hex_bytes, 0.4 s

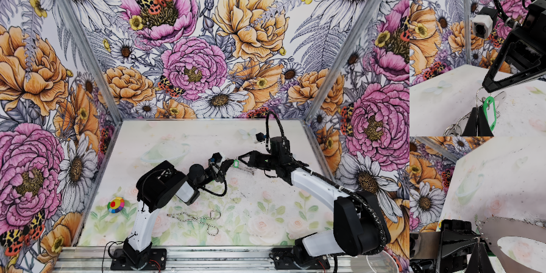R 156 719 487, -75 48 45, 62 73 27, 1. L 117 747 488, 85 -8 52, 52 -1 -86, 2. Camera 886, 0 76 65, 100 0 0

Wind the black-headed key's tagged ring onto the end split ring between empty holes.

7E67AD7E585180672AFFF8017FB7FF800800800FFF
